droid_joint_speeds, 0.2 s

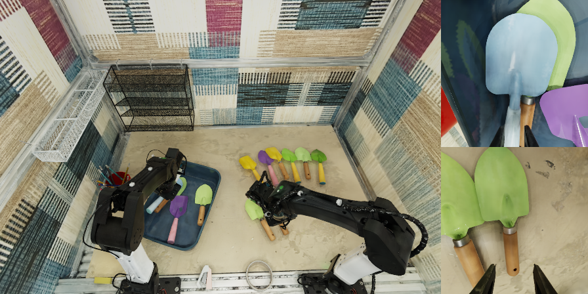R joints 49 89 59 -61 22 36, 214 -156 74, 24 -26 -93, 19 -93 31, 42. L joints -12 98 67 -53 -18 17, 323 292 61, 13 29 -95, -45 -84 -32, 22. Camera -116 64 876, 64 -1 -77, -3 -100 -1

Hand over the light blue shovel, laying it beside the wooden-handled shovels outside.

[0.00, -0.01, 0.00, 0.00, 0.01, 0.00, 0.55, 0.00, 0.00, 0.00, 0.00, 0.00, 0.00, 0.77]
